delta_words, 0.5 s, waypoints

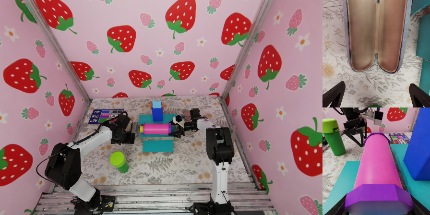R 41 793 491, -97 24 0, 0 0 100, 80. L -245 820 424, 1 97 25, 100 0 -1, 96. Camera 900, -2 76 65, 100 2 0

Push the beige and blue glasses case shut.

R down 1 tipright 1 open 16 L right 0 tipaway 0 open 1
